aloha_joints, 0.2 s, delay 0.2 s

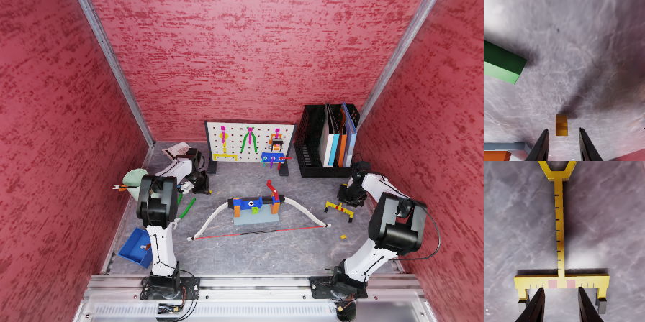R joints -18 101 68 -48 1 9, 327 -422 52, 13 -8 -99, -47 -88 1, 32. L joints -5 119 86 -52 18 -104, 401 214 34, 6 -32 -95, 99 14 1, 32. Camera -111 64 879, 63 -2 -77, -1 -100 2
[-0.093, 2.080, 1.509, -0.914, 0.320, -1.821, 0.33, -0.322, 1.766, 1.187, -0.840, 0.020, 0.166, 0.33]

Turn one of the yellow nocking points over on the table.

[-0.100, 2.085, 1.485, -0.884, 0.319, -1.819, 0.33, -0.322, 1.766, 1.187, -0.840, 0.020, 0.166, 0.33]
